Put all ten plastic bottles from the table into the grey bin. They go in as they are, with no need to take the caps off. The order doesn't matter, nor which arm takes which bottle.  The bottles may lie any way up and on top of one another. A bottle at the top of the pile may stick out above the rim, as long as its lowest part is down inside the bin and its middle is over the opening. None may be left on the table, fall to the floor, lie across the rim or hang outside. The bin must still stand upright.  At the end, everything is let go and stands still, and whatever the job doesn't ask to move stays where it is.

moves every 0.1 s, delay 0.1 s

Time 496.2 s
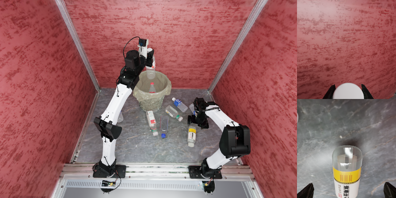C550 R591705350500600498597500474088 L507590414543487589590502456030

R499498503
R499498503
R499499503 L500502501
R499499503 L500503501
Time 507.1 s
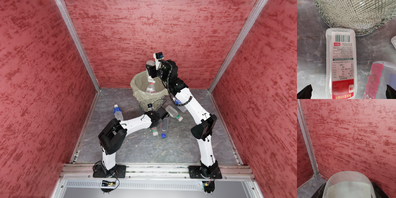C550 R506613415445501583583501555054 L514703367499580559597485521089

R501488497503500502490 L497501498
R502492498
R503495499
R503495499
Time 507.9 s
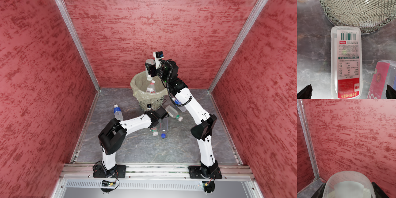C550 R505610414444497583583500556054 L512704366497581558597488522089

R502498499
R502498499
R502499499
R502498499
R501499499
hold
R501499499
R501499499
R499506501498500499490 L500506502500500500486
R498514504496500498490 L499513505500500500486
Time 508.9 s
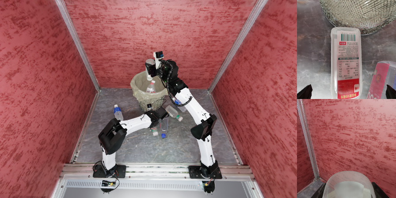C550 R505610414444497583583500556054 L512704366497581558597487522086

R495526507493500496509 L499523508500499501492
R493537511491500494500 L497531510
R491546514489500493500 L495536511
R489556517488500492500 L495536512
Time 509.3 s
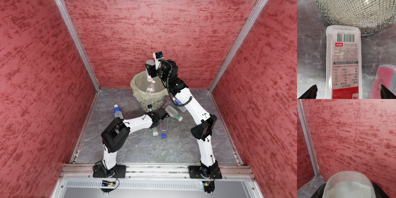C550 R505612414444500583583500556054 L513710369497581559597487523076

R486567520486500491500 L497530511
R486573521485500490500 L498525510
R486574521485500490500 L499518507
R488570519486500490500 L499514505
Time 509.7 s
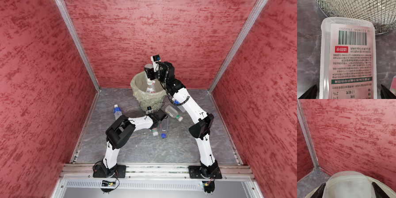C550 R503623417444511582583500556055 L512719372495581559596488524076

R489566517487500491500 L498510502
R490563515487500491500 L497508500
R491561514488500492500 L496508499498501501489
R491560513488500492500 L496508498498501501489
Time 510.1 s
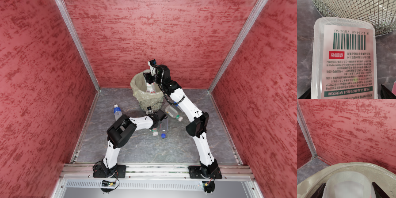C550 R501636420445522581583501556055 L513721373497580560596487524074

R493555511490500493500 L496508498498501501472
R493548509491500494500 L496508498498501501478
R495539507493500495500 L496507498498501501460
R496534507494500496500 L496506497498501501460
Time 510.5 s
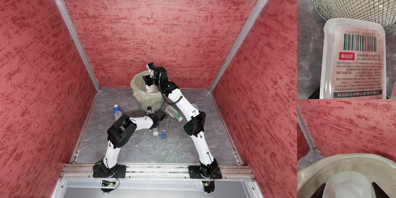C550 R500644422446529579583501556055 L513721374497580560596486523058

R496531506495500497519 L498502493497500501460
R496528506495500497519 L500498490497500501460
R496528506495500497525 L497492484497500501490
R496527506496500497514 L495486479497501501490
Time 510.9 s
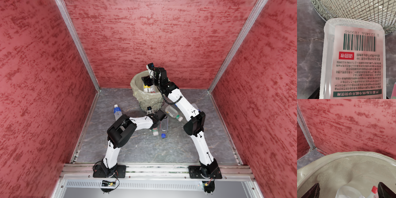C550 R500645422447530579583501556076 L513721374497580560596486523058

R499518502497500498508 L487475473498502502490
R503503496499500499500 L484464469499503501490
R507485490502500502500 L485450469502504498490
R510463485506500504500 L487441470505506497490
